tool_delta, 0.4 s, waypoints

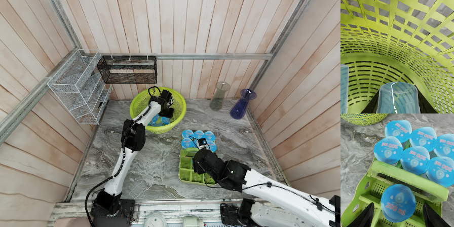R 150 664 256, -15 78 61, 97 -1 24, 68. L -10 767 614, 26 91 33, 91 -12 -38, 44. Camera 799, 0 77 64, 100 0 0

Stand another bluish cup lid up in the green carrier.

R500492494497499483499 L506508469500500500456
